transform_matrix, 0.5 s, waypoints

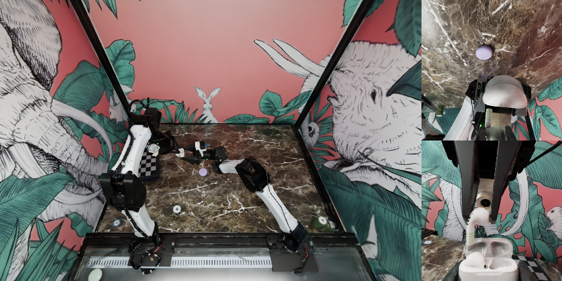R 371 189 177, -16 94 30, 98 11 17, 49. L 352 207 234, 14 -50 -86, 99 12 9, 16. Camera -126 53 887, 63 -1 -77, 0 -100 0
right matrix: -0.127 0.979 -0.160 0.371 -0.318 0.113 0.941 0.189 0.939 0.171 0.297 0.177; gripper: 0.049
left matrix: -0.061 0.989 0.136 0.352 0.857 0.121 -0.500 0.207 -0.511 0.086 -0.855 0.234; gripper: 0.016

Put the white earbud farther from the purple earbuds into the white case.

right matrix: -0.104 0.982 -0.159 0.371 -0.312 0.120 0.943 0.193 0.945 0.147 0.294 0.173; gripper: 0.038
left matrix: -0.024 0.974 0.227 0.369 0.861 0.135 -0.490 0.208 -0.507 0.184 -0.842 0.246; gripper: 0.013
